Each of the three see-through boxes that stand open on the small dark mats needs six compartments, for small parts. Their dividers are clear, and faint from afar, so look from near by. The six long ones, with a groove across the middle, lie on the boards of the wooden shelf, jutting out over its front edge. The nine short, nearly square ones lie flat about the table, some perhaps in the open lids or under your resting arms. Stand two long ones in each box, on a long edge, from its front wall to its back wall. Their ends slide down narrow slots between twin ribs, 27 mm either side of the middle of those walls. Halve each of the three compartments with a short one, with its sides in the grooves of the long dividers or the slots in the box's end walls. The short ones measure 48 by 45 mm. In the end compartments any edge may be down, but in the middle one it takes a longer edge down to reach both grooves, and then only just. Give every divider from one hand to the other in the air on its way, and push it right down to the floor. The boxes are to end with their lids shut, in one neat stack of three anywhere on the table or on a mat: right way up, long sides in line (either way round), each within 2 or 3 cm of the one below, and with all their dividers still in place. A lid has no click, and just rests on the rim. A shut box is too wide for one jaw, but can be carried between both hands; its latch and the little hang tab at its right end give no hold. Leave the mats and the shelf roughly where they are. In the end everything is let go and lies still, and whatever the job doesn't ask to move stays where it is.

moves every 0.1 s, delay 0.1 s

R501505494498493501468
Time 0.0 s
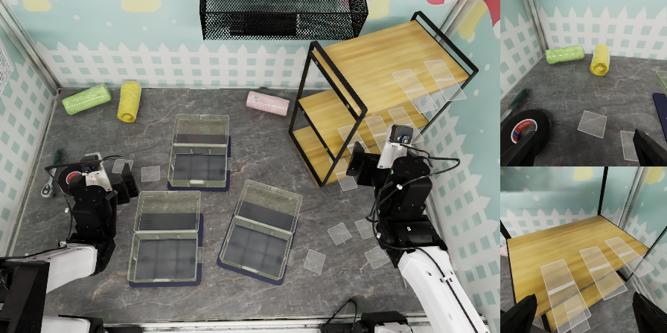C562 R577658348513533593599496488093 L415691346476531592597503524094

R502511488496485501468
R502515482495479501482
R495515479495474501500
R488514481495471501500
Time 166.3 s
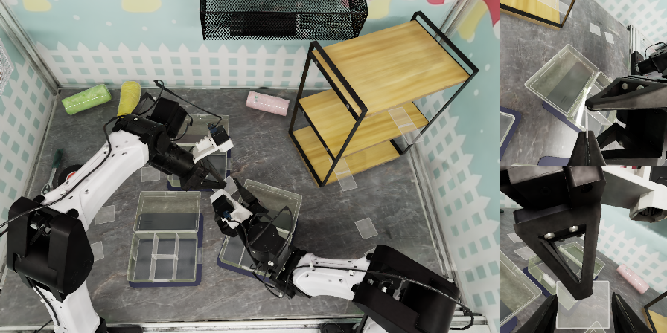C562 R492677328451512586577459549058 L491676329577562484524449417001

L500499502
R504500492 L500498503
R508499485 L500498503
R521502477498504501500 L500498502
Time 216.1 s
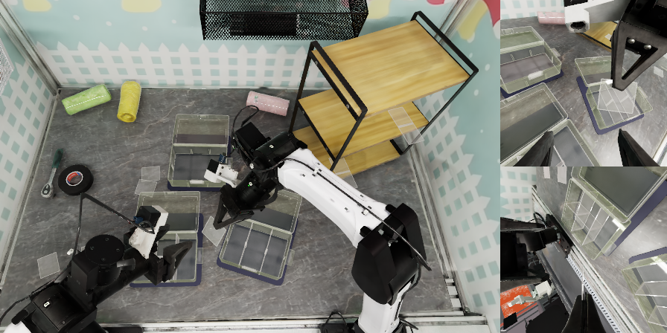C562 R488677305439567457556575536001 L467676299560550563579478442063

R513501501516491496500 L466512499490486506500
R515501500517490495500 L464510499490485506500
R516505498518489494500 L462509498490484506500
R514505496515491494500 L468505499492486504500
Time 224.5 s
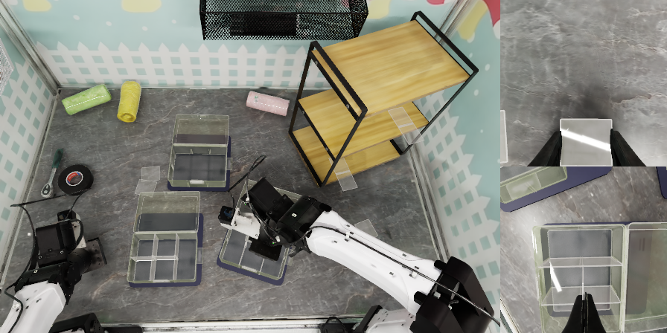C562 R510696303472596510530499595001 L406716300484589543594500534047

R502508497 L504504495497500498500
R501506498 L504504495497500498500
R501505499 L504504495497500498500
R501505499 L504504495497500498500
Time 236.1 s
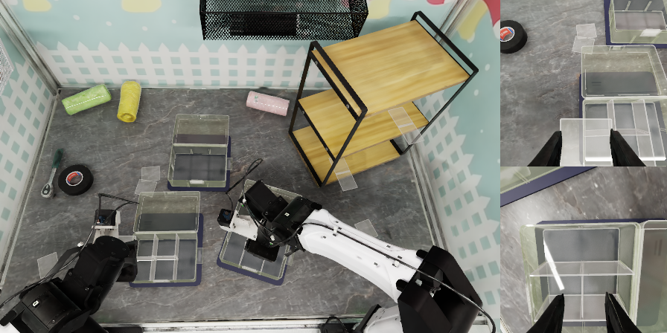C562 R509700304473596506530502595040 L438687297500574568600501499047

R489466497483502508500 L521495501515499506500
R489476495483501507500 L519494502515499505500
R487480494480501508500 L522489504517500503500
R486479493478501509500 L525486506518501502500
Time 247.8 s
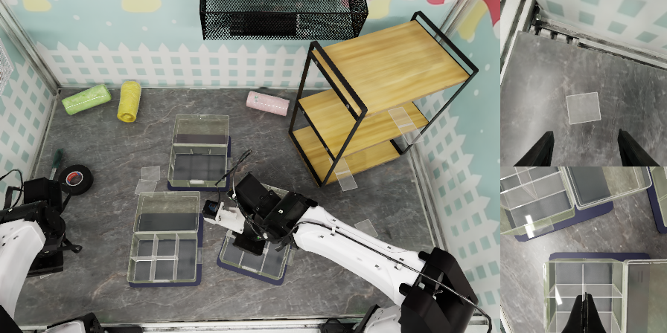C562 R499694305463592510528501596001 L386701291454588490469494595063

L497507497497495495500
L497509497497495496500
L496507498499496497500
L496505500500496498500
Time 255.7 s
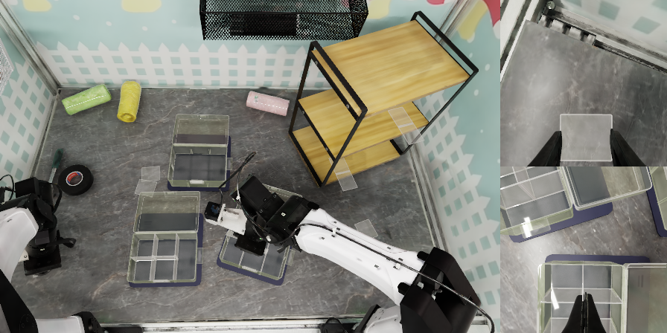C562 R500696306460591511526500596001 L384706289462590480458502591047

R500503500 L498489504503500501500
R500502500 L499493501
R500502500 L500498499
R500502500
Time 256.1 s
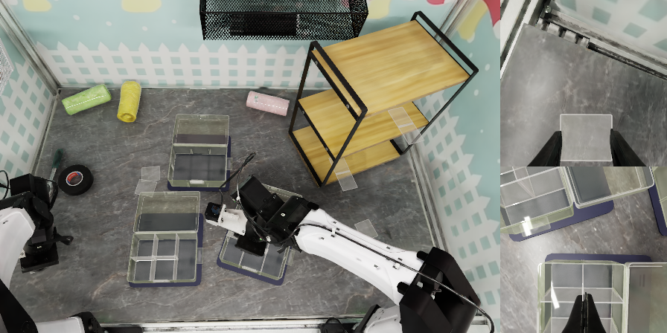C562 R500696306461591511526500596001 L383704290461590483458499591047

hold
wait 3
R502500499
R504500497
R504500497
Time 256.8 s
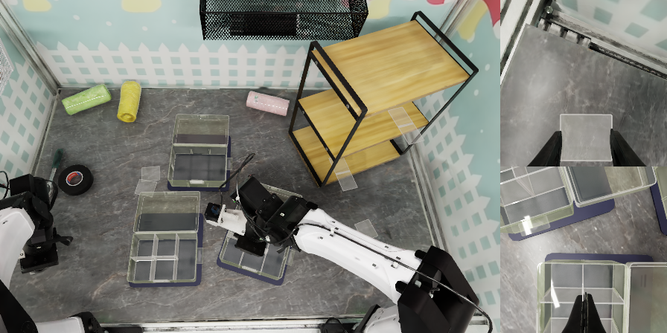C562 R500697306461592510526500596001 L383704290461591483458499591047

R503500498
R501500500500500499500
R500502500500500497500
R498503501499500493500
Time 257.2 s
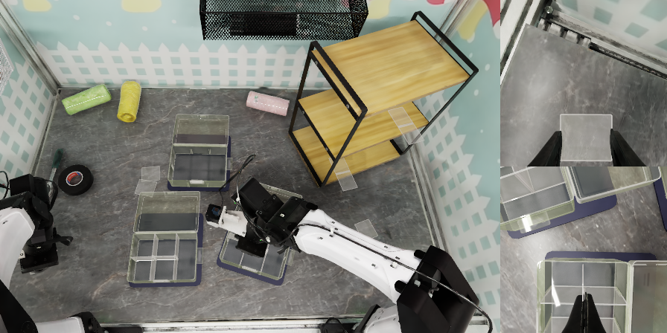C562 R500698305462592510526501597001 L383704290461591483458499591047

R496503502497500488500
R496501503497500486500
R498498501499500490500
R501497499500501494500
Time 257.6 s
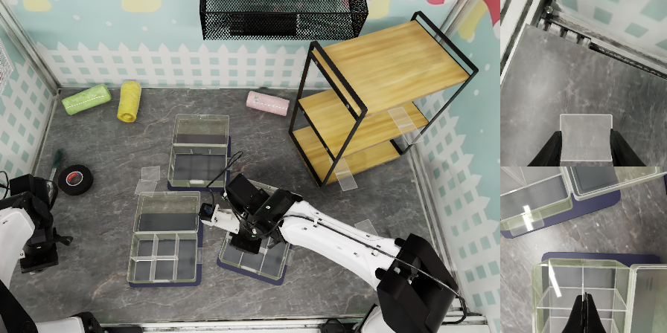C562 R499700306472596506525502597001 L383704290461591483458499591047

R502496499501501497500
R501496500501501497500
R501495500
R501495500
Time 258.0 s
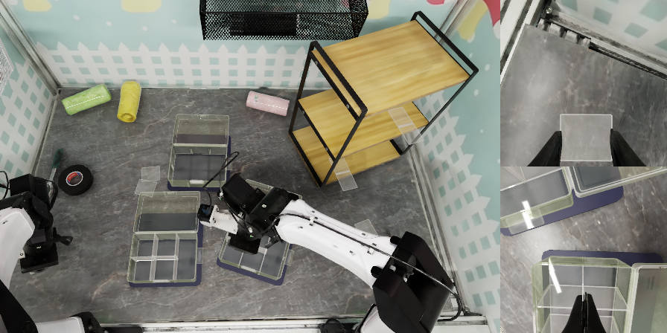C562 R499700306473596506525501597001 L383704290461591483458499591047

R501497500
hold
hold
hold
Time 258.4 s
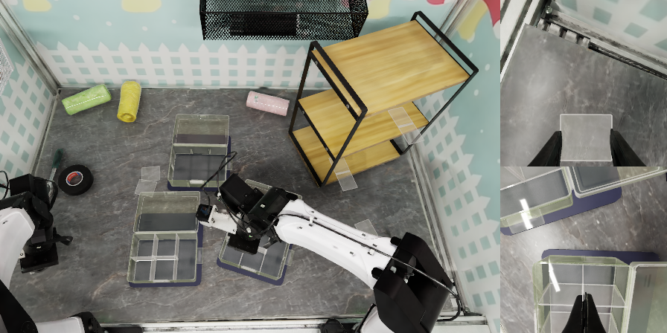C562 R499699306474596507525500597001 L383704290461591483458499591047

hold
R500503500
R499506500
R499506500
R499508500
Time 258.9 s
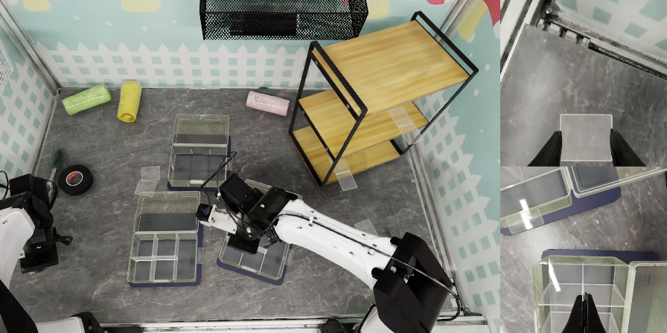C562 R499699306475596507526500597001 L383704290461591483458499591047

R499509500
R499511500
R500513500
R500512500
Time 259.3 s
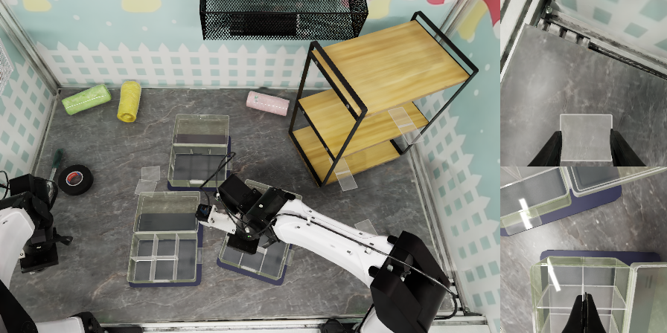C562 R499700306475597507526500597001 L383704290461591483458499591047

R500509500
R500507500
R500507500
R500507500
R500507500
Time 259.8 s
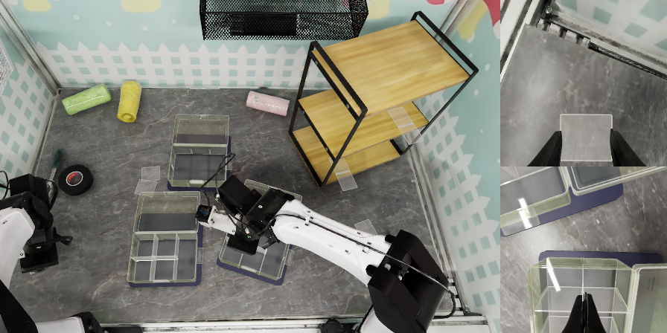C562 R499702306475597507526500597001 L383704290461591483458499591047

R500505500
R500503500
hold
hold
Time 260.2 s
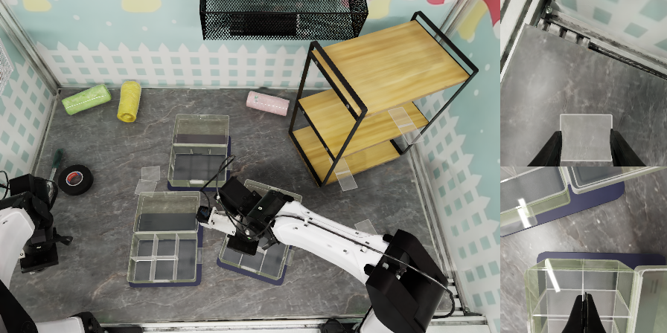C562 R499703306475597507526500597001 L383704290461591483458499591047

hold
hold
R501505500
R501508500
R501510500
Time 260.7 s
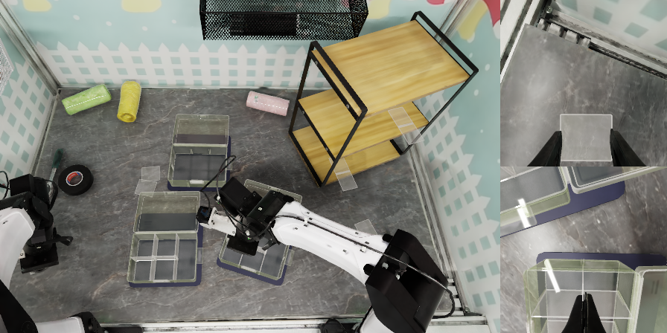C562 R499704306475596507526500597001 L383704290461591483458499591047

R500510500
R500508501
R500508501
R500508500
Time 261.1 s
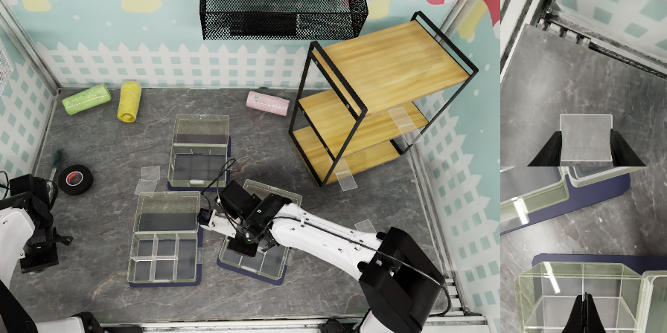C562 R499707306475597507526500597001 L383704290461591483458499591047

R500506500
R500503500
hold
hold
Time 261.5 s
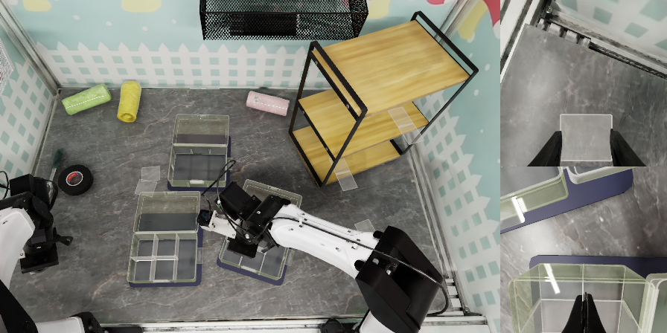C562 R499708306475597507526500597001 L383704290461591483458499591047

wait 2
R500501500500500500540 L505486502501503502500
R500500500500500500540 L509472503502506504500
R500500499500500500526 L510469503501506504500
R500497500 L515474506502511508500
R500497500 L521483506502514511500
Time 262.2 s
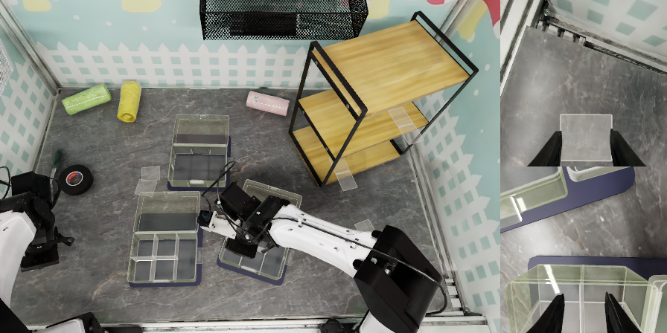C562 R499709306475597507526500597040 L386698291458590488463495593047

R500486500 L528489506502518514500
R500476500 L528491505503518515500
R500461504498501502500 L523492505503515515500
R498448509498501506500 L519492505504513515500
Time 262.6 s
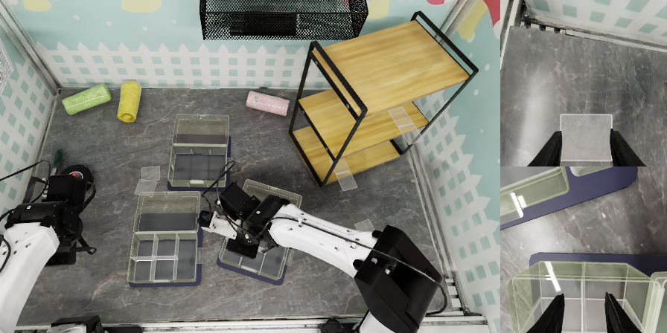C562 R499708306476597506526501597040 L397695295448585502486489598047

R499444510497501508500 L515492504504510514500
R502447513493502512500 L517491505504512514500
R503451516488502515500 L520490506505514515500
R502464511489501513500 L514491505504510513500
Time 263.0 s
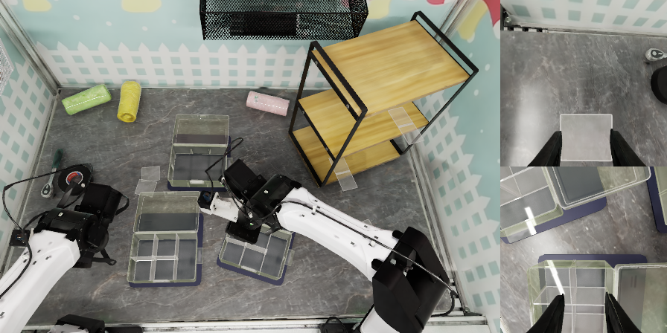C562 R499695312469595504530506595040 L405693297440579515504485599047

R500466511488500515500 L514491504505510513500
R499468510485500516500 L516490506505511515500
R497474506487499514500 L514492504504510513500
R498469512487500516500 L515492505504511514500
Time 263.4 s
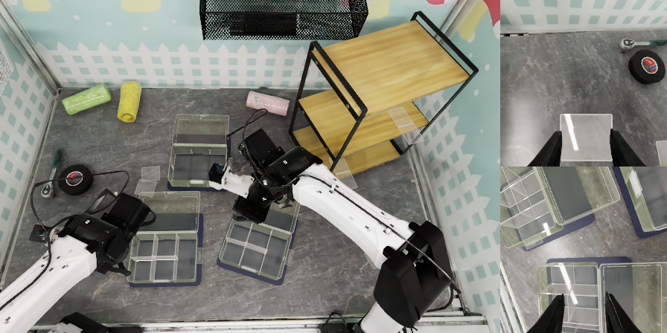C562 R500685319456590496533521592040 L412691299436572528521481596047

R498466512486500518500 L516491506505512515500
R496471508488499515500 L514493505503511513500
R497468511487500516500 L516493506504512514500
R498465511485500518500 L518491507505513515500
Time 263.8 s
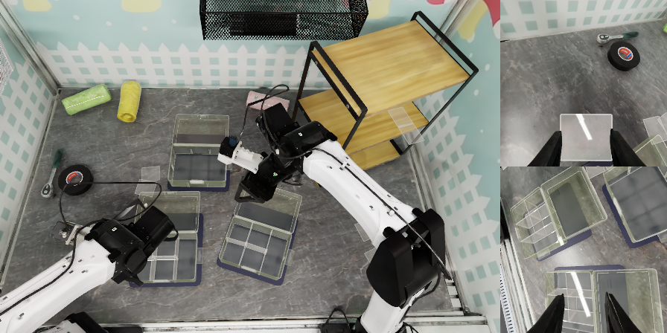C562 R501678326443582489533535588040 L419690301434564540535480591047

R496470508488499515500 L515492506504512513500
R491481502489500515500 L518491507504513514500
R485492495488500514500 L520489509506514515500
R484495493490499512500 L528489510506519518500
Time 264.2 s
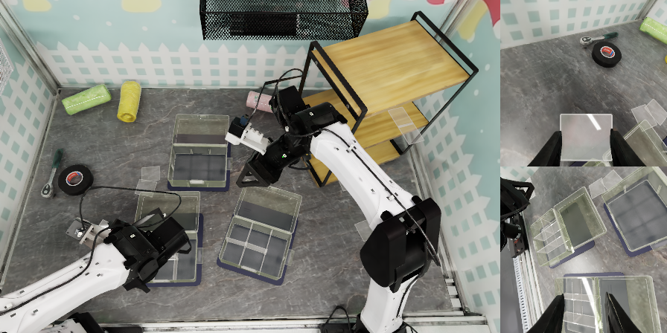C562 R500671331433572483530547583040 L425689303435556550549481585047

R488498495492499508500 L531488512507520518500
R492498495495499505500 L532486514508520517500
R495496496496500504500 L534486515509521517500
R495496496497500503500 L536485515509522517500
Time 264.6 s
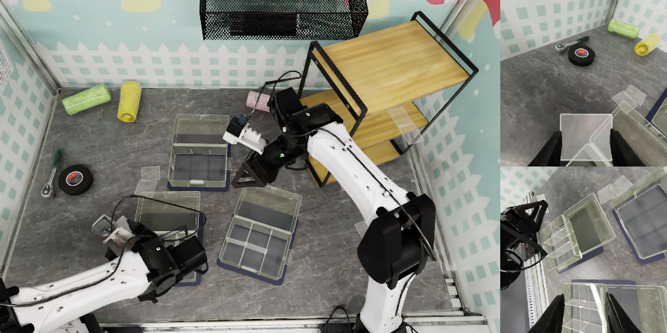C562 R498672331429567480527553581040 L434688305439545566568486572047

R496496496497500503500 L538485515509523517500
R497497496498500502500 L538487515508523518500
R498498497 L538488514508523519500
R498499498 L539487514508522519500
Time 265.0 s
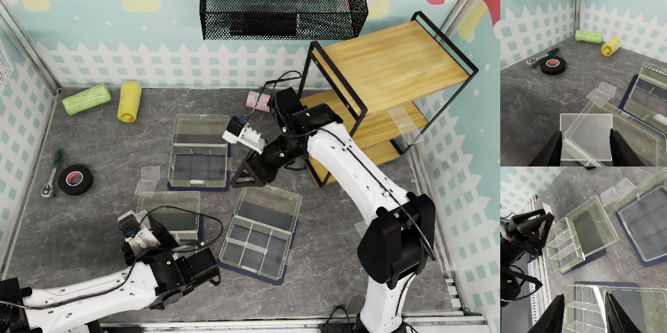C562 R497671330428565478526555579040 L445686309451533581584493554047

R499498499 L541484514509522517500
L544481514510522516500
L546480514511522515500
L549477515511522514500
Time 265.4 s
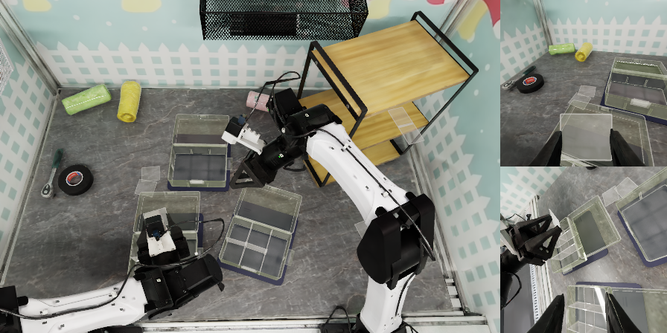C562 R497671330427565478526556579040 L454686311466523591594509533047

L551474515511523513500
L553475514511525513500
L555476513510528513500
L556474512510529512500
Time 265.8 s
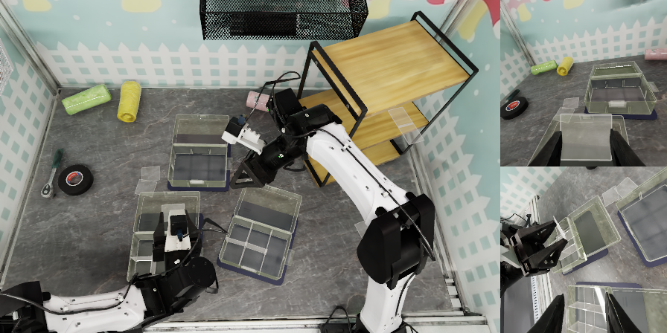C562 R497671330427565478526556579040 L465684316483514598596525513047

L556472511511529510500
L541475508510521504500
L536479507509519504500
L533481506508518504500
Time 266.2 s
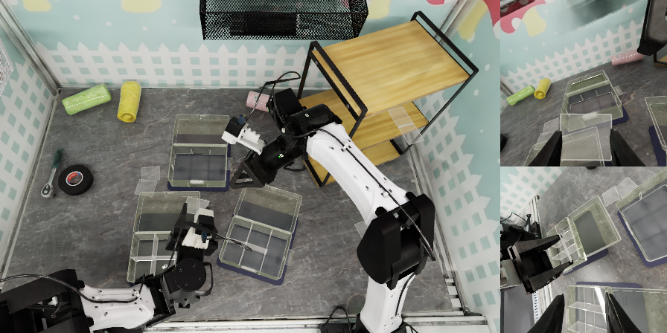C562 R497671330427565478526556579040 L476681318502509600593536495047

L534483506507518504500
L528485505505514501500
L527485504505513500500
L525485504505511499500
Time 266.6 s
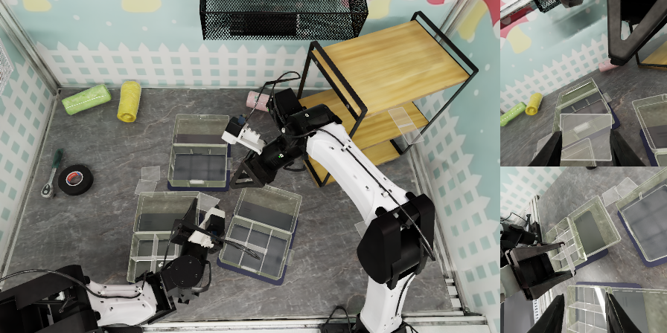C562 R497671330427565478526556579040 L482680320515507599588544483047

L524486504505511499500
L523487504505510499500
L522487504505510499500
L521486504505510498500
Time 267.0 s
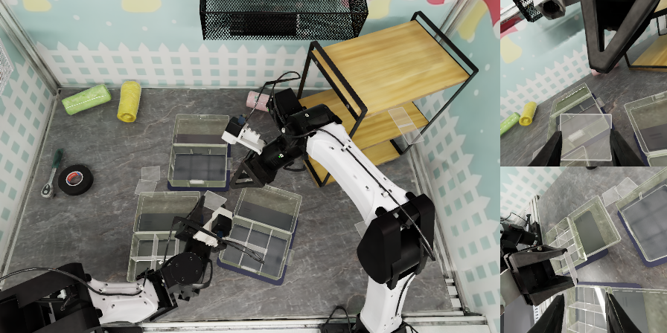C562 R497671330427565478526556579040 L485680320521507597585548478047

L521486504505509498500
L518486503504507496500
L516486502504506496500
L512487501504504495500
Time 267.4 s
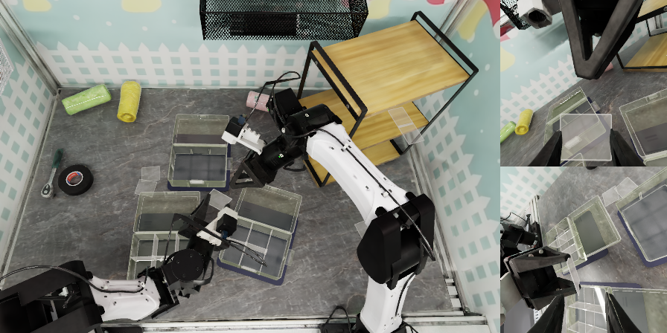C562 R497671330427565478526556579040 L488679321526507596582551474047

L511488501503504495500
L510488502503503495500
L510488502503503494500
L508489501503502495500
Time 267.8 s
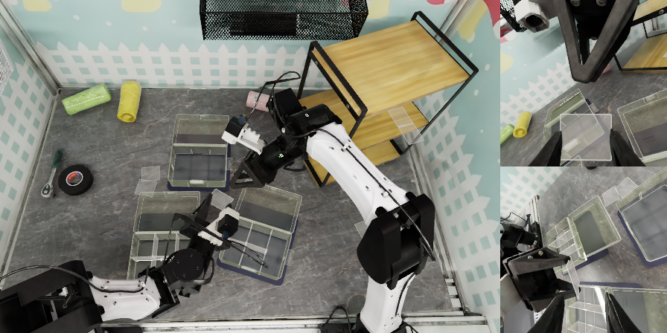C562 R497671330427565478526556579040 L489678321528506596582550473047

L505492501503502496500
L503495500
L502497500
hold
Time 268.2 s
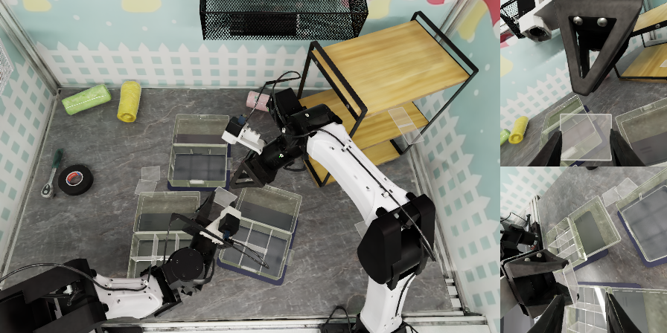C562 R497671330427565478526556579040 L491676322530503595583548472047

hold
hold
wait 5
R498500495505495502500
R496499490510490504500
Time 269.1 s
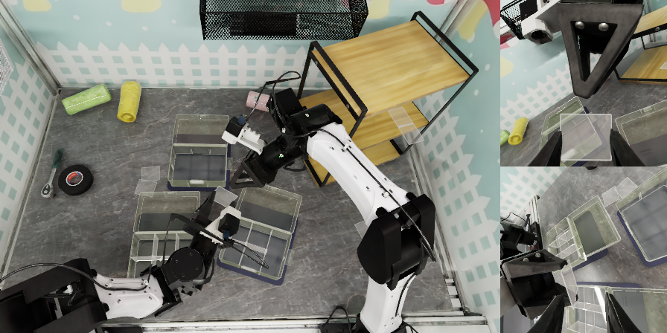C562 R497671330427565478526555579040 L491676322530502595584547472047

R493500486515485506500
R492501484517483507500
R493503489513487506500
R493506493508492505500
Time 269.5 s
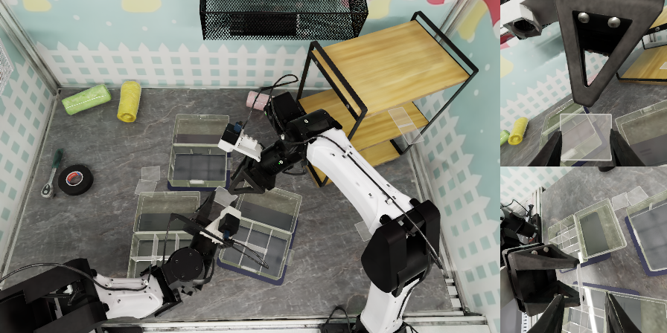C562 R496670326427565477513546588040 L491676322530502595584547472047

R493508496504495504500
R493510496502497503500
R492509496501498502500
R492509496
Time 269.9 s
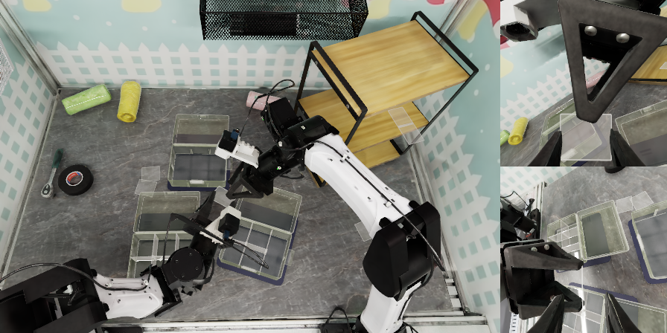C562 R494672324427564477508541591040 L491676322530502595584547472047

R492508496
R494507497
R496505498
R498503500
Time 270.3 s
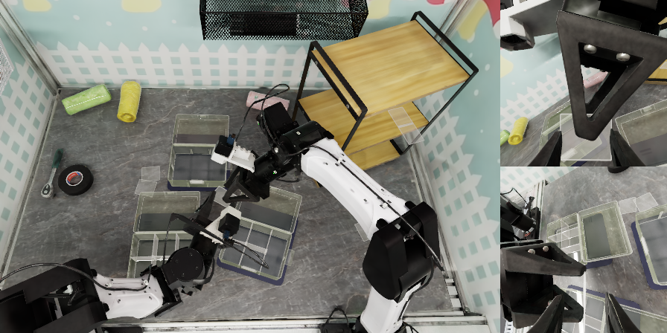C562 R492674323427564477506540592040 L491676322530502595583548472047

R499503499
R499503499
R500503498
hold
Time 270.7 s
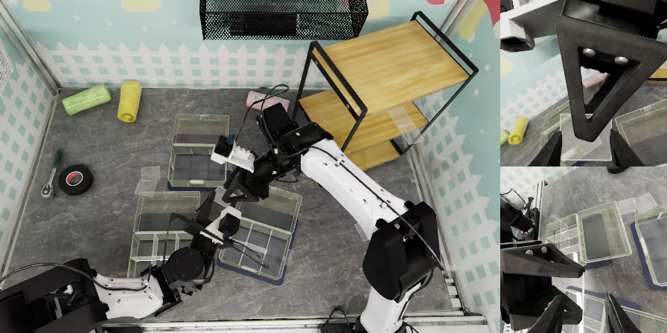C562 R492674324426564477506540592040 L491676322530502595583548472047

hold
hold
hold
hold
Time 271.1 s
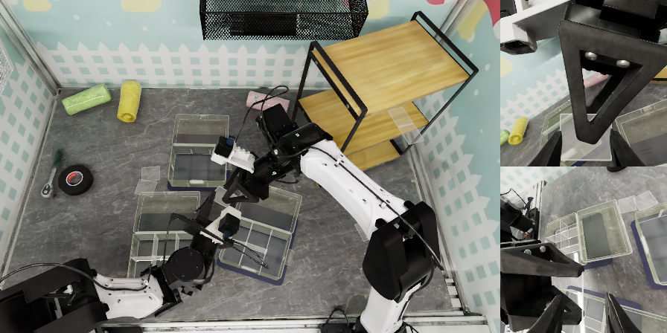C562 R492675323426564477507540591040 L491676322530502595583548472047

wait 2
R499499500500499501461
R500499500500499501461
R500499500500500500482
hold
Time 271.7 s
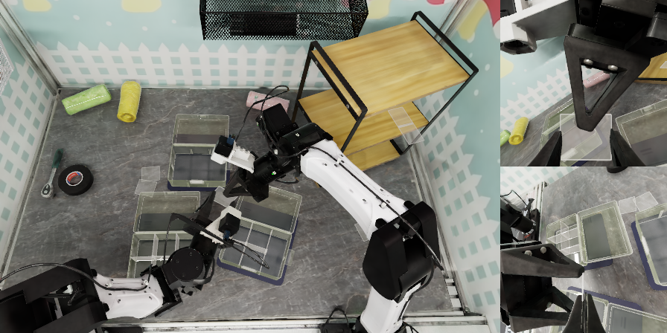C562 R492674323426563477507541591001 L491676322530502595583548472047

hold
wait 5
R500500500 L500501500499500500518
L500501500500500500518
L500501500500500500512
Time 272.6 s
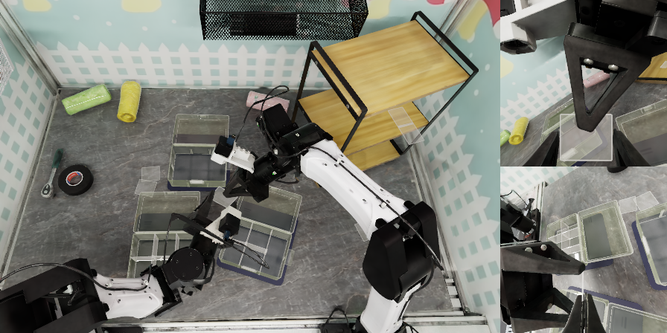C562 R492675323426563477507541591001 L491676322530503595583548472058

hold
L497499493
L495498486
L488494475496500499500
